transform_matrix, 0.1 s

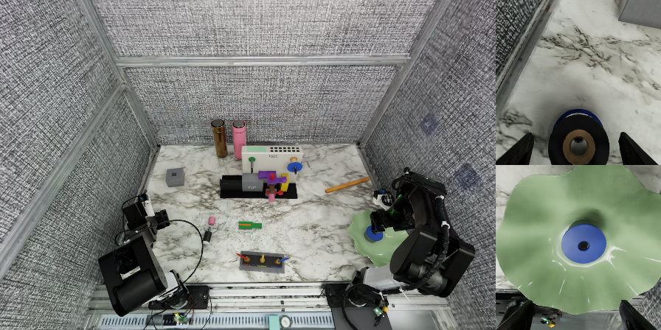R 189 -430 131, -9 -2 -100, 7 -100 1, 78. L 284 456 42, 62 21 -76, 33 -94 1, 79. Camera -118 64 887, 63 0 -78, -1 -100 -1
right matrix: 0.994 0.069 -0.086 0.189 0.068 -0.998 -0.017 -0.430 -0.087 0.011 -0.996 0.131; gripper: 0.078
left matrix: 0.715 0.332 0.615 0.284 0.255 -0.943 0.213 0.456 0.651 0.005 -0.759 0.042; gripper: 0.079

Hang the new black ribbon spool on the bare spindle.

right matrix: 0.994 0.069 -0.087 0.189 0.068 -0.998 -0.016 -0.430 -0.088 0.010 -0.996 0.130; gripper: 0.079
left matrix: 0.715 0.344 0.608 0.288 0.264 -0.939 0.221 0.457 0.647 0.002 -0.762 0.034
